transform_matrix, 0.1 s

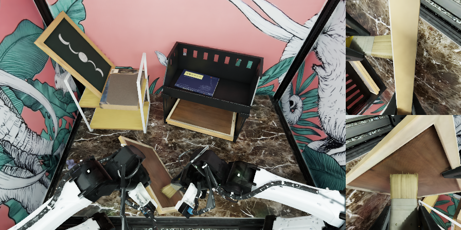R 135 31 184, 12 67 -73, 35 66 66, 37. L 134 141 198, 26 -42 -87, -47 73 -49, 14. Camera -120 52 880, 63 0 -77, 1 -100 0
right matrix: -0.930 0.345 0.123 0.135 0.335 0.664 0.668 0.031 0.149 0.663 -0.734 0.184; gripper: 0.037
left matrix: -0.844 -0.468 0.261 0.134 -0.536 0.733 -0.419 0.141 0.005 -0.493 -0.870 0.198; gripper: 0.014

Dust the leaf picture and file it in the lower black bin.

right matrix: -0.926 0.365 0.094 0.130 0.333 0.675 0.658 0.013 0.176 0.641 -0.747 0.189; gripper: 0.000
left matrix: -0.848 -0.456 0.270 0.138 -0.530 0.735 -0.423 0.137 -0.005 -0.502 -0.865 0.200; gripper: 0.000
